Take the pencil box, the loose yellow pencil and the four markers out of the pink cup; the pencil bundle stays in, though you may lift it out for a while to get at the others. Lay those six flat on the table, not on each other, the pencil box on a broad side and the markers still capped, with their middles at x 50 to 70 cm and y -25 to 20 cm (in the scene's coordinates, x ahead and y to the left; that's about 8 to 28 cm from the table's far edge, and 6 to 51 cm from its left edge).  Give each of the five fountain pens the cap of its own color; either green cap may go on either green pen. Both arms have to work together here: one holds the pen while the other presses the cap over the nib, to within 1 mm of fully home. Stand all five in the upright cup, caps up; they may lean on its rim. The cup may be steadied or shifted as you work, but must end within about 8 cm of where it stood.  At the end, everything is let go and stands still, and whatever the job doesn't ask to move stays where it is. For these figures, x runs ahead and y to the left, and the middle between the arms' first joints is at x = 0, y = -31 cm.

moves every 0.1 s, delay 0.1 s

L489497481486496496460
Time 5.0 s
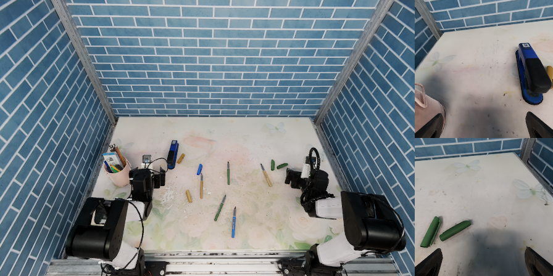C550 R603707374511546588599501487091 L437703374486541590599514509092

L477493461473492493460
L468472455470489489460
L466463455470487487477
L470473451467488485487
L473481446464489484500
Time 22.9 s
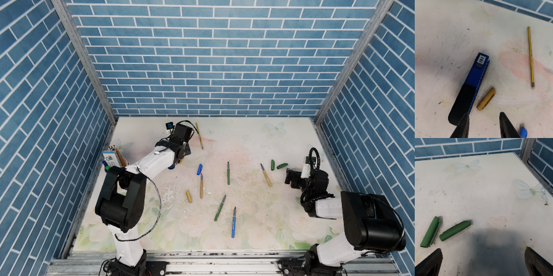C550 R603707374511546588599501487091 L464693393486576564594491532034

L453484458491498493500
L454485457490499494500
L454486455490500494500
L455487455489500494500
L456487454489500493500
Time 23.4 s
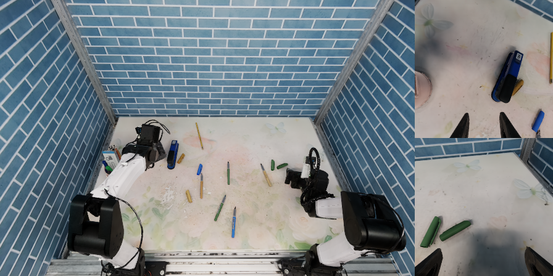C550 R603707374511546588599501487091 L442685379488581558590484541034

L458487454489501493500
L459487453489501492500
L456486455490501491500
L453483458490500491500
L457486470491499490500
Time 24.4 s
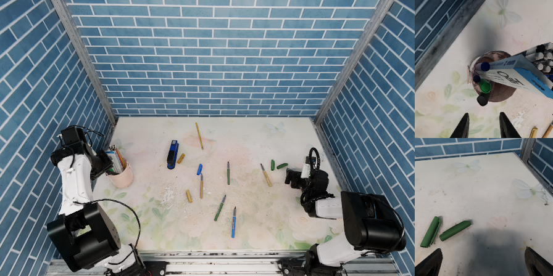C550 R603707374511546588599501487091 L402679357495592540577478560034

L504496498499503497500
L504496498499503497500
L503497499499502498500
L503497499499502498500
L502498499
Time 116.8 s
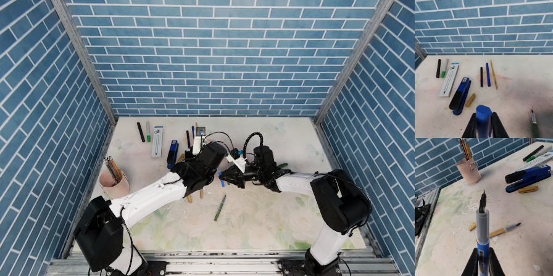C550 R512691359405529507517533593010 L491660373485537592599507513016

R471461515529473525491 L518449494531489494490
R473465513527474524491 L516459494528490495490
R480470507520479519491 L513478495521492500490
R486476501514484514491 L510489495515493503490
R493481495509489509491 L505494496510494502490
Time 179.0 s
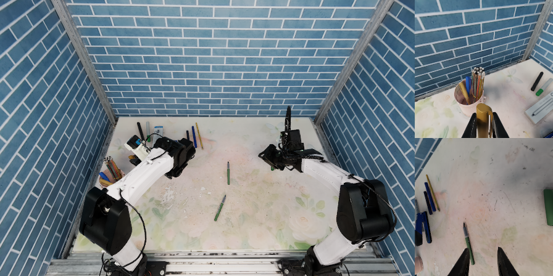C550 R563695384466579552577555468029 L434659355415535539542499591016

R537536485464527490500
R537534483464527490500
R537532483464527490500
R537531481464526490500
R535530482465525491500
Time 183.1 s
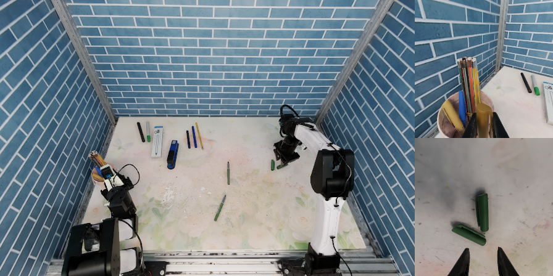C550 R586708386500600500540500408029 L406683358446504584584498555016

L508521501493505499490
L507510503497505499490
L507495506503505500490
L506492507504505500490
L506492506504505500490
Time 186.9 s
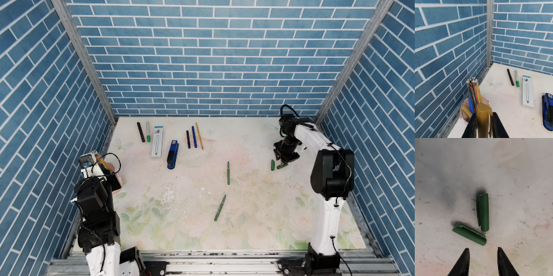C550 R586708386500600500540500408029 L410653344460523589591500541016

L507513493493505497490
L505510493494504497490
L505508492495503497490
L505506491495503497490
L505505491495503498490
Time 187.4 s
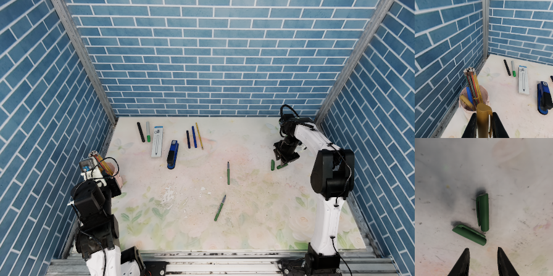C550 R586708386500600500540500408029 L412656340464530588593500537016

L504505493496503498490
L503505496497502498490
L503505498497502498490
L502503499
L501502500
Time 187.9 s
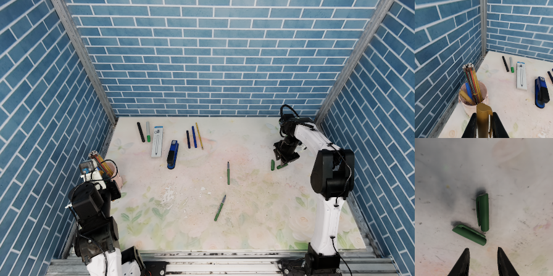C550 R586708386500600500540500408029 L413657338466533588594500535016

hold
L501502500
L500503500
L500503501
L499502501
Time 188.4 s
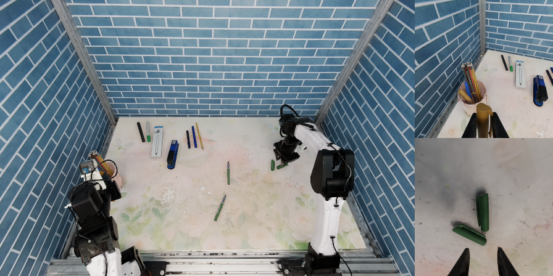C550 R586708386500600500540500408029 L413657338467534588594500535016

hold
hold
hold
hold
L484490511507485505490
L468480522513471509490
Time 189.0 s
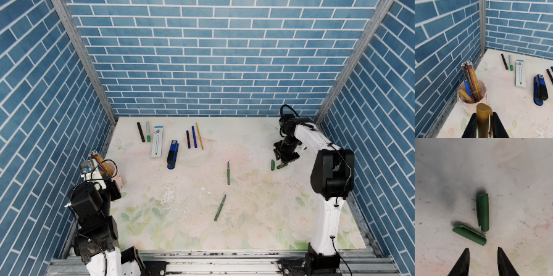C550 R586708386500600500540500408029 L413657339467534588593500536016

L461479533516463510490
L455484533518458508490
L454486530519456507490
L457482527521457507490
L464484525521462507490
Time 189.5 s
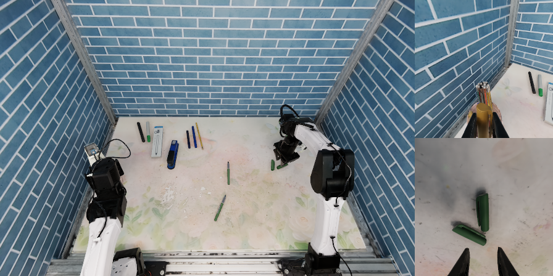C550 R586708386500600500540500408029 L403657355436524573576507565016

L470485525522467506490
L480495512521477505490
L489509501519485503490
L497526492514491502490
L502541491510494501490
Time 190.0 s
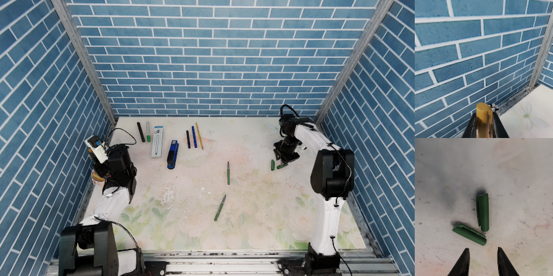C550 R586708386500600500540500408029 L394663365416511553553503584016

L505547493507496500490
L506545493506497500490
L505534493506498499490
L504527493506498499490
L503518493505498499490
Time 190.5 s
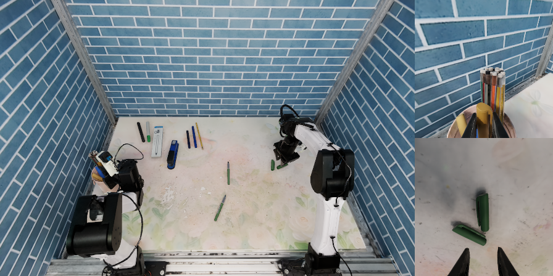C550 R586708386500600500540500408029 L395683364414511551551504586016

L504514493504499500490
L504508493503499500490
L503505493503499500490
L502504494
L502505494
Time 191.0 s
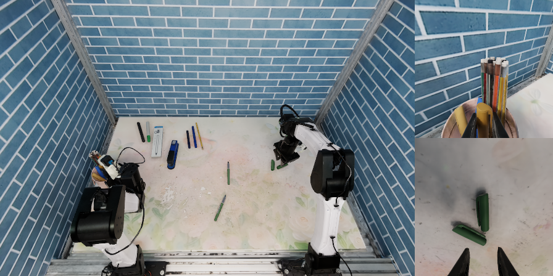C550 R586708386500600500540500408029 L395685364414509551551501586016

L503507493
L502507493
L502506494
L501504496
L501502498
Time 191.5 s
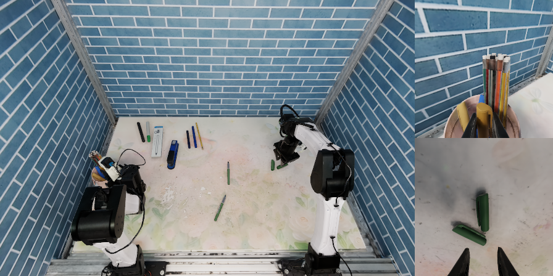C550 R586708386500600500540500408029 L396687362414509550551500586016

hold
hold
hold
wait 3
L500500500499500500514
L500500500499500500512
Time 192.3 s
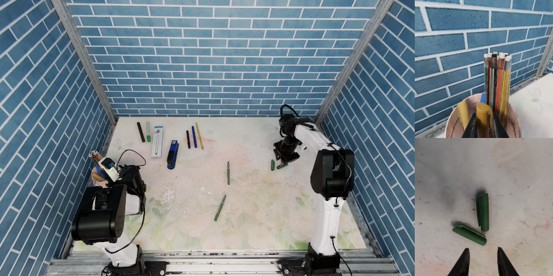C550 R586708386500600500540500408029 L396687362414509550550500586017

L500500500499500500510
hold
hold
hold
L515497490496500500500
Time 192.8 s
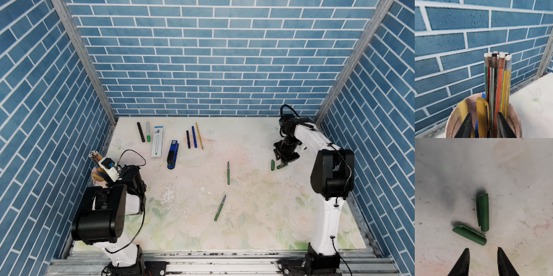C550 R586708386500600500540500408029 L396687362414509550550500587027

L531493480491500499500
L548499472482506498500
L554509467473510497500
L554524466467513495500
L552532468463514495500
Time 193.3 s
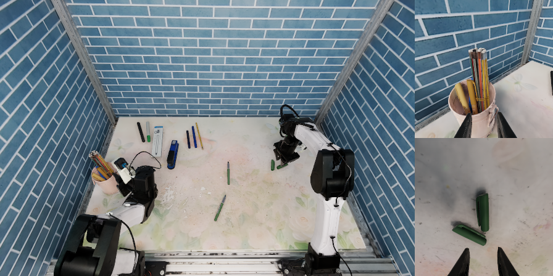C550 R586708386500600500540500408029 L414683357421518559561507579027

L553529472465515493500
L555525473467516491500
L555525472468516490500
L554525471468515489500
L555526471468515490500
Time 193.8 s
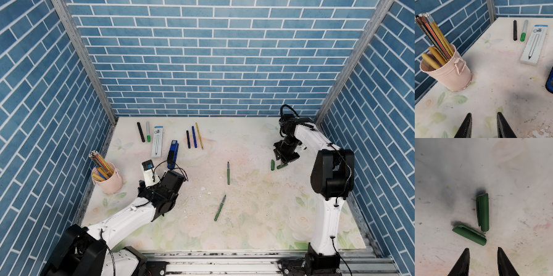C550 R586708386500600500540500408029 L440691351443548566581525553027

L556525472468516490500
L557523472468517490500
L558521473468517490500
L559519474468518490500
L560519474468519490500
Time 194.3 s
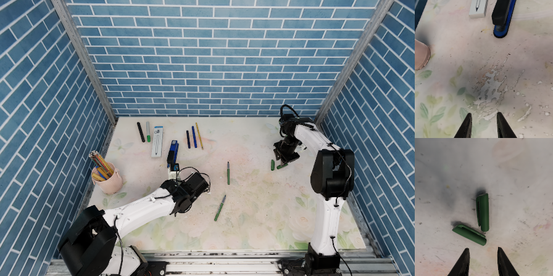C550 R586708386500600500540500408029 L466698343467577555594526520027

L561518473468520491500
L561518472468521491500
L561516473468522492500
L561515473468523492500
L559514475470523493500
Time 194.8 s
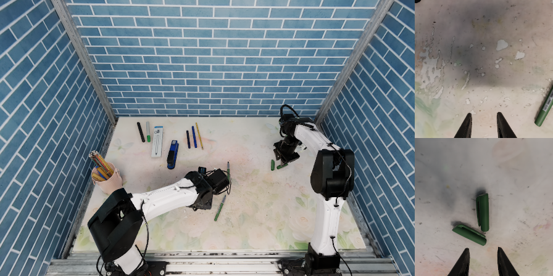C550 R586708386500600500540500408029 L491705337489595530598515488027

L556513477472523493500
L541510481478519495500
L528506484483515496500
L513503487489509499500
L505501490492506500500
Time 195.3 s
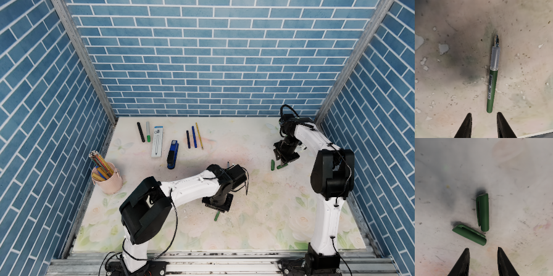C550 R586708386500600500540500408029 L510709332501600506594501465027

L501500493495504501500
L499500495496503501500
L499500496496502501500
L499500497497502501500
L499500498497501501500
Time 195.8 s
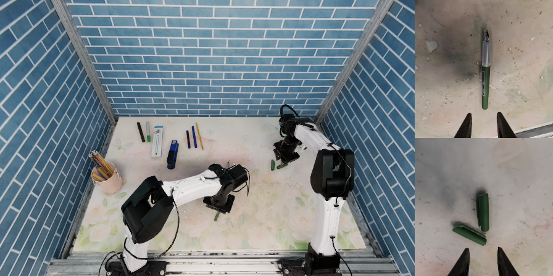C550 R586708386500600500540500408029 L511709330502600502592499461027

L499501499
hold
hold
hold
hold
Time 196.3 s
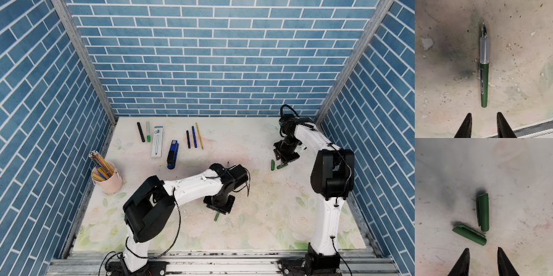C550 R586708386500600500540500408029 L511710330501600500592499460027

hold
R505508502500499500500 L503507508
R509515504500498500500 L506513514501501500500
R510519505 L507516517
R510523502 L506517516
R506523500499498500500 L505514514
R504521498 L505512512502500498500
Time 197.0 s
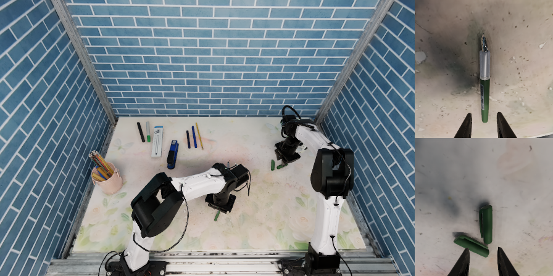C550 R588712388500600501540501408029 L513715333499600498591500459027

R502516499 L504509510502500498500
R502514499 L503509508
R502514499 L503508506
R502516497 L502510505
R502517496 L500512504
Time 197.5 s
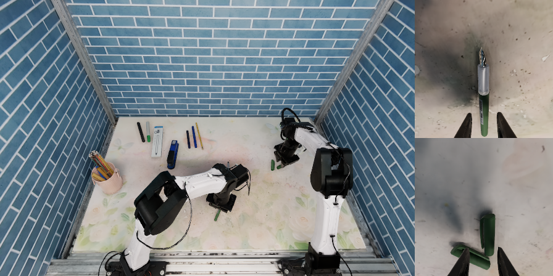C550 R588716388500600502541502409029 L514718334501600499591499459027

R502515496 L499513502
R502512496 L497511501
R502509496 L497509501
R502508496 L497507501
R502507496 L497506501
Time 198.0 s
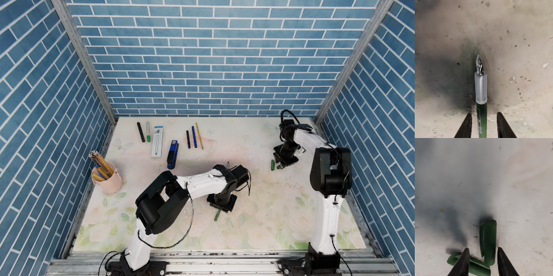C550 R588718388500600502541502409029 L515719335502600500591498459027

R502507495 L496506501
R501507495 L496506500
R500505497 L496505500
R500502499 L497503501
L499501501
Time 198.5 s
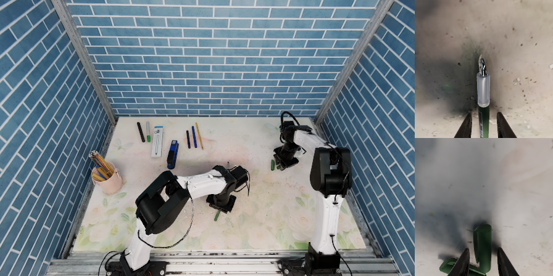C550 R589720387500600500542500409029 L514721335501600499591499459027

hold
hold
hold
R500499500500500500470 L500500500501500501473
R500499500500499500470 L500500500501500501473
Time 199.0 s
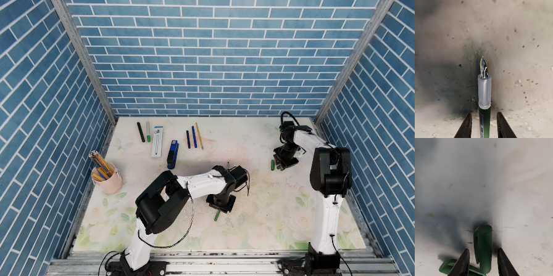C550 R589721387500600500542500409023 L514721335502600500591499459019

R500499500500500500484 L500500500500500500490
R500499500500500500484 L500500500500500500491
R500499500500500500484 L500500499500500500491
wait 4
R498479500501499500490 L498480502502499500491
R495460499502497501490 L496461503503499500491
R483449503511490503490 L488451517515496498491
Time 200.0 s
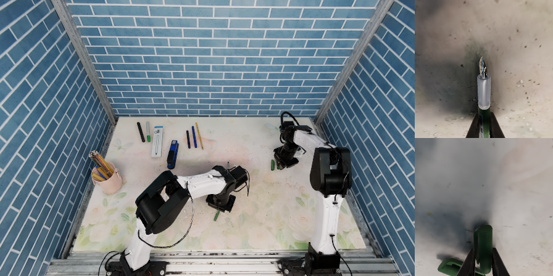C550 R589720387500600499542499409017 L513721335500600500591500459010

R471442507521483506490 L484443532528493495491
R462443506527478507490 L476446541537490492491
R455449508531474508490 L472454546540488492491
R453456510532472509490 L471462548541487492491
R454461511532471509490 L474462550542486491491
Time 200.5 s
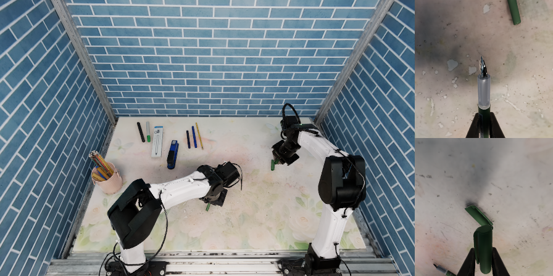C550 R579704384491598518559520422017 L503707343502595530594509467010

R454459512533471509490 L477457551544486489491
R453455513534471509490 L480451552546486488491
R452451512535471510490 L486447552548486487491
R451449512536470510490 L490444551548487487491
R451449510536470510490 L498443549547487487491
